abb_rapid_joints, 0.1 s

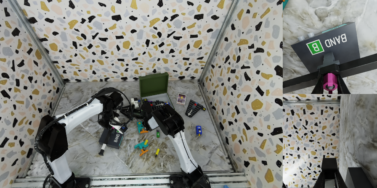R joints 31 137 64 73 -43 92, 406 66 97, 29 96 0, -1 0 -100, 16. L joints -35 107 87 -72 0 89, 276 109 121, -3 0 -100, -82 57 3, 20. Camera -119 -55 884, 64 -2 -77, -3 -100 0
T_ROB_R: MoveAbsJ [30.9,137.5,63.9,73.4,-43.4,91.6], vmax, fine, tool0;
T_ROB_R: g_MoveTo 15.7;
T_ROB_L: MoveAbsJ [-35.1,107.0,87.0,-72.2,0.4,89.4], vmax, fine, tool0;
T_ROB_L: g_MoveTo 20.0;

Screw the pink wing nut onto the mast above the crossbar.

T_ROB_R: g_MoveTo 5.6;
T_ROB_L: MoveAbsJ [-35.3,106.7,86.6,-71.7,-0.1,90.6], vmax, fine, tool0;
T_ROB_L: g_MoveTo 7.5;
